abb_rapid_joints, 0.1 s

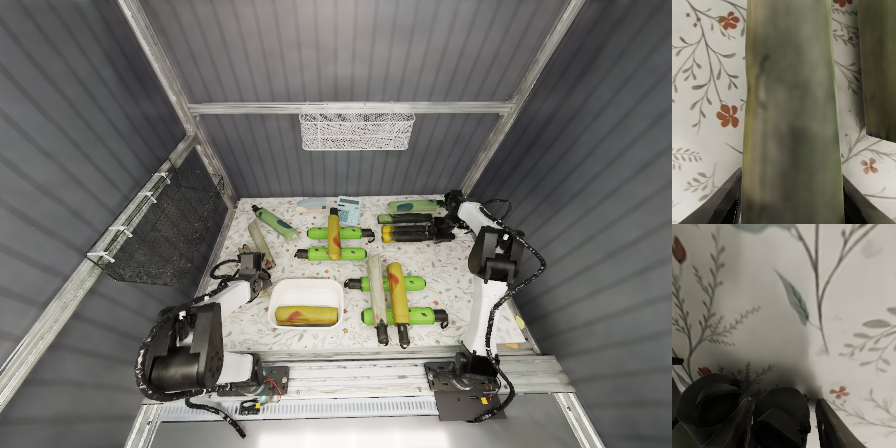R joints -11 136 114 -58 -5 81, 495 -379 17, 17 6 -98, -99 1 -17, 44. L joints 3 85 33 -11 -14 -23, 304 364 15, 44 28 -86, 49 -87 -3, 55. Camera -53 57 795, 63 -1 -77, -2 -100 -1
T_ROB_R: MoveAbsJ [-10.6,136.5,114.2,-58.0,-4.6,80.7], vmax, fine, tool0;
T_ROB_R: g_MoveTo 43.7;
T_ROB_L: MoveAbsJ [2.9,84.7,33.5,-10.6,-14.4,-22.6], vmax, fine, tool0;
T_ROB_L: g_MoveTo 55.4;

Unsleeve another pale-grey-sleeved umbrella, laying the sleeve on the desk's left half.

T_ROB_R: MoveAbsJ [-10.5,133.1,115.8,-63.1,-3.0,80.6], vmax, fine, tool0;
T_ROB_R: g_MoveTo 43.5;
T_ROB_L: MoveAbsJ [2.7,79.8,38.6,-18.4,-13.9,-21.4], vmax, fine, tool0;
T_ROB_L: g_MoveTo 56.3;
